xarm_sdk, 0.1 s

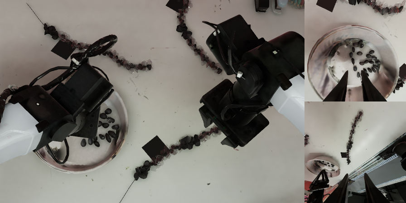R 193 -172 171, -12 14 -98, -79 -62 1, 35. L 260 87 66, 33 -6 -94, -16 -99 1, 27. Camera 1 2 853, 34 -8 -94, -4 -100 7
right.set_servo_cartesian([193.1, -172.3, 171.4, 179.7, 10.5, -52.1])
right.set_gripper_position(320)
left.set_servo_cartesian([260.1, 86.8, 65.5, 179.4, -19.6, -9.2])
left.set_gripper_position(247)

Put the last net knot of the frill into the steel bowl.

right.set_servo_cartesian([193.0, -172.4, 171.4, 179.7, 10.5, -52.2])
right.set_gripper_position(329)
left.set_servo_cartesian([263.2, 87.2, 59.1, 180.7, -20.5, -10.6])
left.set_gripper_position(262)
